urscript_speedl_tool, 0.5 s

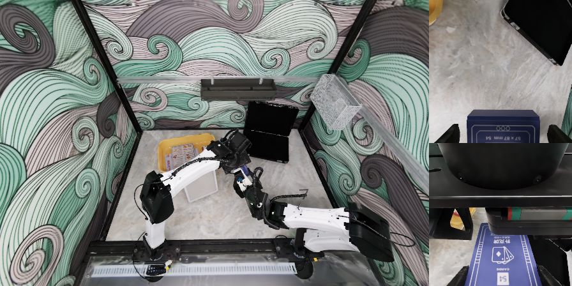R 126 681 399, -19 17 97, 85 -46 25, 60. L 109 678 453, 35 84 41, 85 -47 24, 79. Camera 891, 0 76 65, 100 0 0

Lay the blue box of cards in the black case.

speedl(in_tool([-0.047, 0.019, 0.014, -0.04, -0.11, -0.02]), a=5) # right
rq_move(96) # right
speedl(in_tool([0.050, 0.000, -0.099, 0.01, 0.00, 0.01]), a=5) # left
rq_move(33) # left
